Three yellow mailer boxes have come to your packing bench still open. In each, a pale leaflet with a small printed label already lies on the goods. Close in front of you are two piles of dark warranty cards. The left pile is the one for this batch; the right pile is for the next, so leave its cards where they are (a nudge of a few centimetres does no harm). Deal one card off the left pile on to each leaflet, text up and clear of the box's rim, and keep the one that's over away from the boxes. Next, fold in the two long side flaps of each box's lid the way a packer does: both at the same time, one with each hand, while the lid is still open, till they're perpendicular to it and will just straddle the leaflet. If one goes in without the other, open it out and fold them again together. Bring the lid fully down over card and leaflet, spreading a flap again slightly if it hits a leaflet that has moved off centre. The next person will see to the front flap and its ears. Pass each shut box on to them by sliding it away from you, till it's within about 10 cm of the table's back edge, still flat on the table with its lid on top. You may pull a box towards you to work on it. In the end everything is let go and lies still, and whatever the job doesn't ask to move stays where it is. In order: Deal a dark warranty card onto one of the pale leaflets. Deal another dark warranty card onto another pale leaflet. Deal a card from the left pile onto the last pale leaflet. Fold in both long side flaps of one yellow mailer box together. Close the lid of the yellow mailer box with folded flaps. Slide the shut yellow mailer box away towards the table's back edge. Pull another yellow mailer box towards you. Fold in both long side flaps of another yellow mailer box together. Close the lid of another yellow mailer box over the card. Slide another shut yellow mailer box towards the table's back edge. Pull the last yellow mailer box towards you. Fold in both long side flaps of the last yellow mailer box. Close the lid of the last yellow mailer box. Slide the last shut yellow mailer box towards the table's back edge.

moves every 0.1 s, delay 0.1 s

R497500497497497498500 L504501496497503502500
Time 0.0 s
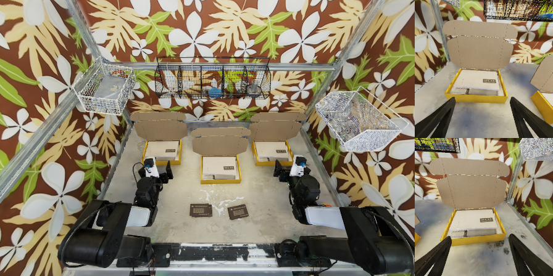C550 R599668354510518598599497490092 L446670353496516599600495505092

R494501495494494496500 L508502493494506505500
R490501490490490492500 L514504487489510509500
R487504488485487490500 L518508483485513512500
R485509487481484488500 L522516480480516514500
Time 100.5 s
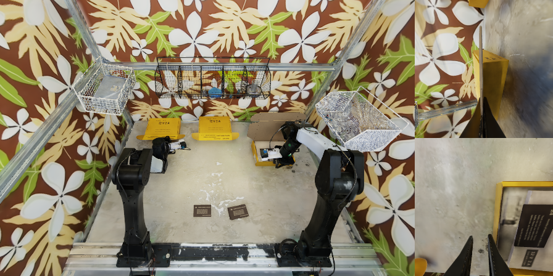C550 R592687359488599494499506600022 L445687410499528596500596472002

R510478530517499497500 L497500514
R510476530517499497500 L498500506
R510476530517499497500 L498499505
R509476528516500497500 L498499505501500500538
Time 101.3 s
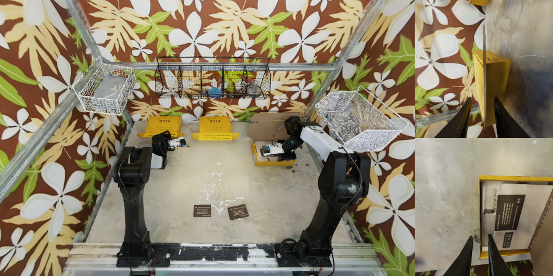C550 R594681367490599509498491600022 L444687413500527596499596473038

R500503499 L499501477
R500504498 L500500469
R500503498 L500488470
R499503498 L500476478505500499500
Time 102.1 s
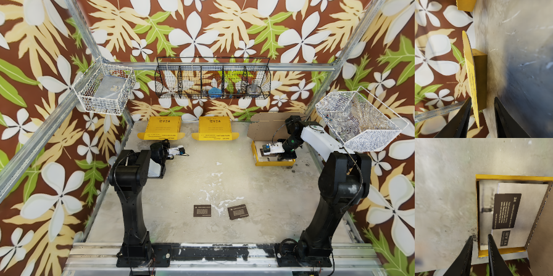C550 R595681367490599510498490599022 L444692400500532595499595468039

R499503498 L500477492506499499500
R499503498 L500478490506499499500
R499503498 L500478490506499499500
R499503498 L500478490506499499500
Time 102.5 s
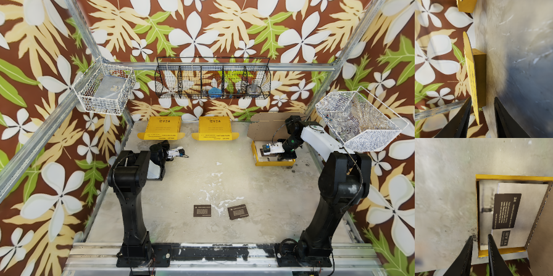C550 R595681367490599510498490599022 L444692397500532595499595468039

R499503498 L500478493506499499500
R499503498 L500477496506499499500
R499503498 L500478499506499499500
R499503498 L500479499505499499500
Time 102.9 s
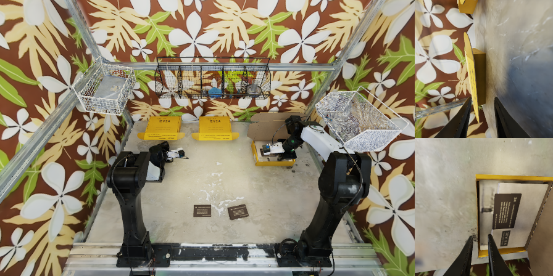C550 R595681367490599509498490600022 L444691397500532595499595468039

R499502499 L500480499505499499500
R499501499 L500480499505499499500
L500483499504499499500
L500490499503499499500
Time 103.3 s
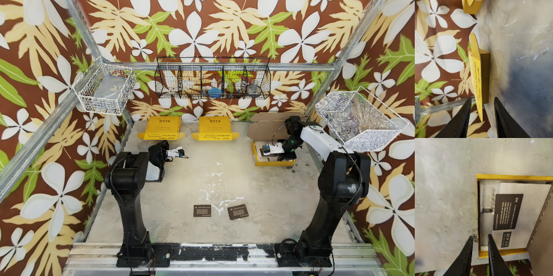C550 R595681367490599509498491600022 L444686397500528596499596472039

L500497499
L501502499
L501502499
L501502500
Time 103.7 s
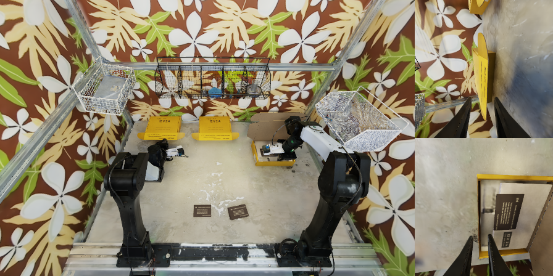C550 R595681366490599508498491600022 L444686396500527596500596473039

L500502500
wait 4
R502509499497501500500
R504518497494502500500
R503517497495502499500
R503516499495502499500
R503513500496502499500
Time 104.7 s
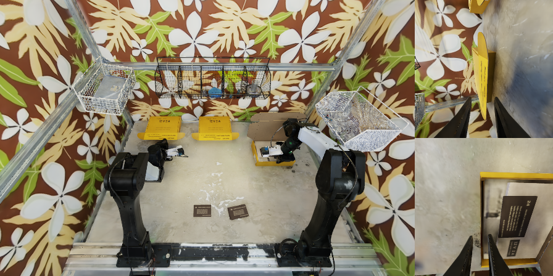C550 R594687365490599502499498600022 L444686396500527596500596473039

R503511501497502499500
R503510502
R503506503
R503503504
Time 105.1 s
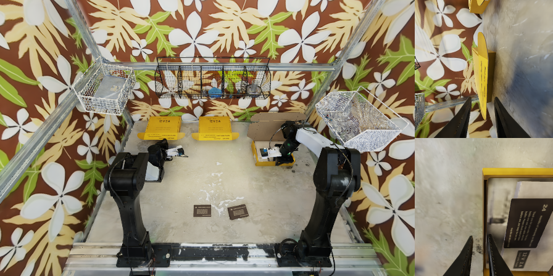C550 R594690365490599499499501600022 L444686396500527596500596473039

R503503504
R503503503
R503503502
R503503502
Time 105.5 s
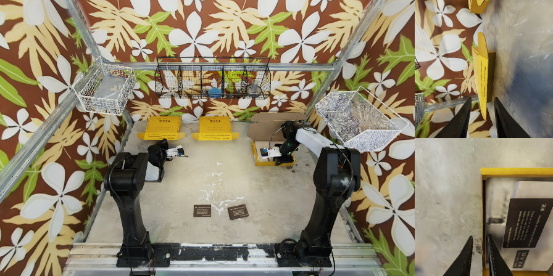C550 R594691365490599500500500600022 L444686396500527596500596473039

R503503501
R503502501500500499479
R503501501500500499479
R502500500500500499493
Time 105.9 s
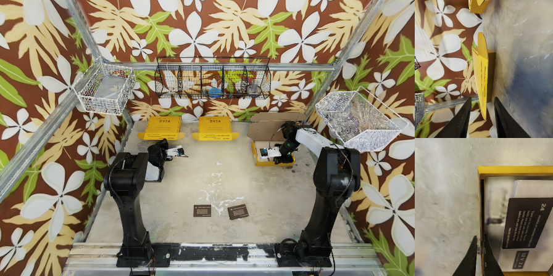C550 R595691366490599501499499600003 L444686396500527596500596473039

R502500499
R502497499
R502493499
R502490499
R501487499
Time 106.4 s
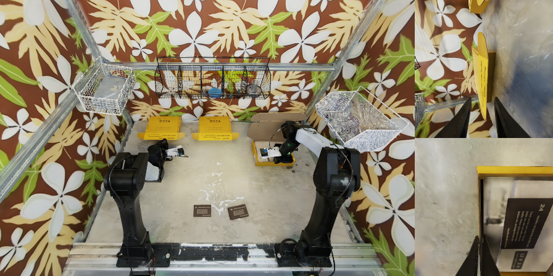C550 R595691366490599500500500600003 L444686396500527596500596473039

R501487500
R501487501
R501488502
R501489502
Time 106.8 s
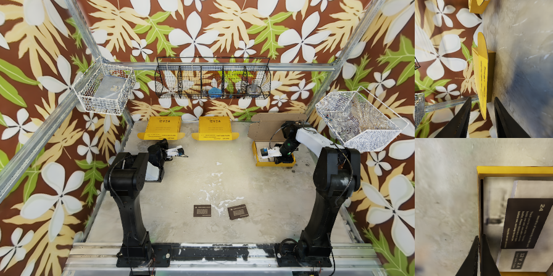C550 R595690365490600499501501600003 L444686396500527596500596473039

R501489502
R501489502
R500490503
R500491504
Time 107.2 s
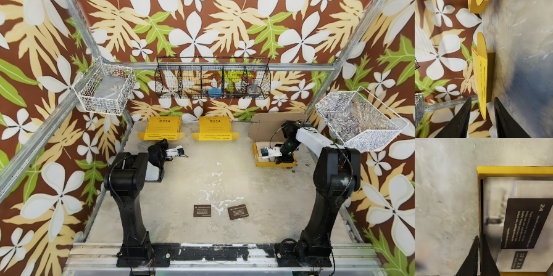C550 R595690364491600497501503600003 L444686396500527596500596473039

R499492506503499501498
R499494506503499501498
R498495506503499501498
R498497504
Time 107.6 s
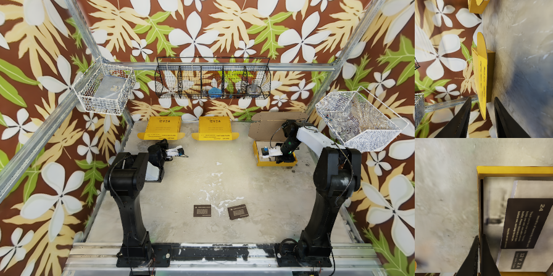C550 R596688365491600498501502600003 L444686396500527596500596473039

R498498503
R498498503
R498497503
R498498503
R498498503
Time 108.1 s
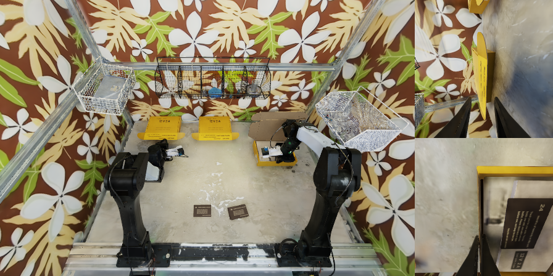C550 R596688365491600498500502600003 L444686396500527596500596473039

R499498502
R499498501
R499498501
R500498500
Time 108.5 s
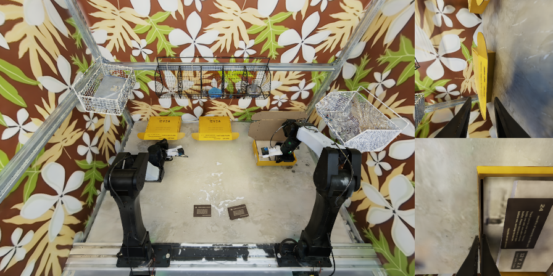C550 R595688366490600499500501600003 L444686396500527596500596473039

R500498500
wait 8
R496500497 L503499498499501499500
R493500495500501500498 L505498497498502497500
R484501489500503500498 L508497495496503494496
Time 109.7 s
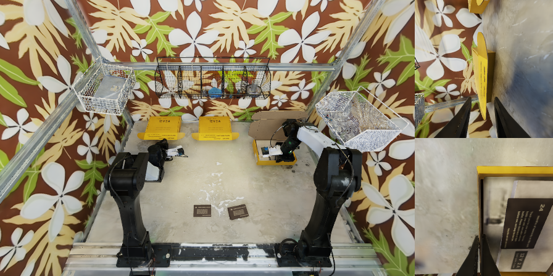C550 R595687366490600500500500600003 L444686396500528596500596472039

R477503483499505500498 L511495493495504491500
R466506476498507500498 L514490492495505488493
R461507474498508500498 L517484491496506486495
R471507481499508500498 L515485492497505488500
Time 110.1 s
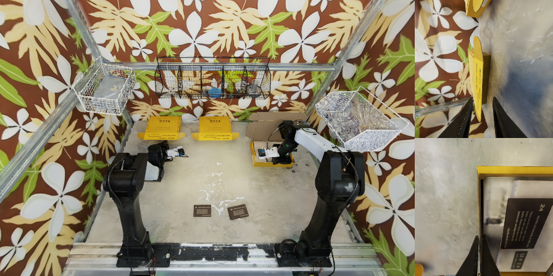C550 R587686360490600501503500600003 L446686395504532595507594467031

R472506482499509500498 L515489490496506489500
R471507482499510500498 L517492488494506488500
R473508482499509499498 L516493488495506489500
R468508479499509499498 L517491488495506488492
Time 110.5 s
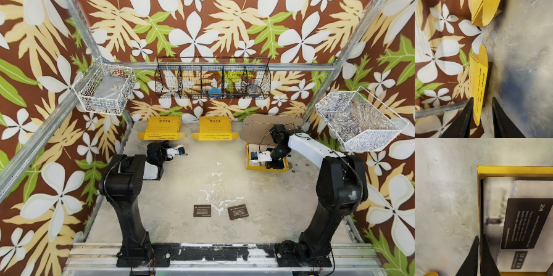C550 R576686353489599501509500600003 L449684394512535593515592464029

R468508477498510499498 L518491487494506487492
R476508482499509499498 L516493487494506489495
R478507484499509498498 L518491486494506488495
R479508485499509498498 L519491486494507487500
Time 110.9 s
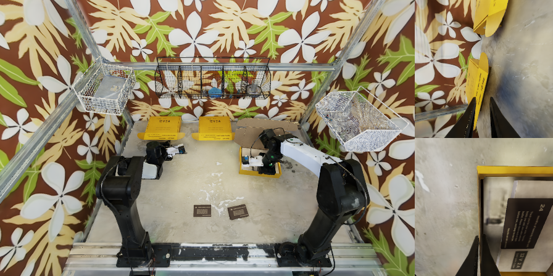C550 R566686347489599501515500599003 L452683392519538591522588459021

R482509487499508498498 L521491485493507486494
R487511488499507498498 L523490484492508485500
R496513493499506497498 L524489484492508484495
R501514496499505497498 L525489484492508484500
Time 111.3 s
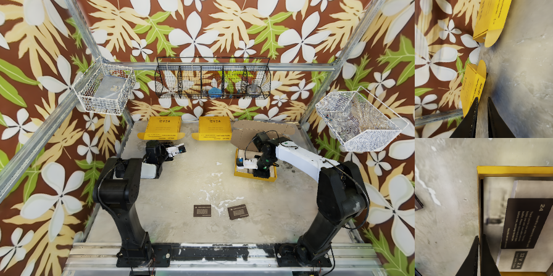C550 R562687344488599501519501598003 L457682390528541587530582452014

R502515498500503497498 L525489485492508484495
R502517498500502497498 L526488485492508484500
R502515498499501497498 L526487486493508484500
R502513498499501497498 L526484487493508484500
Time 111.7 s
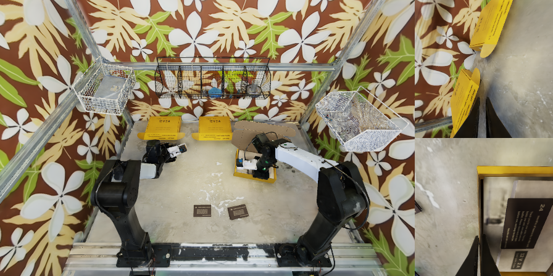C550 R562688344488599502520500598003 L462682387537543582537575445011

R502512498499501497498 L527483488494508484500
R502512498499501497498 L528482489494508483500
R502511497499501497520 L528481489494508483500
R502511497498501497520 L528481490494508483500
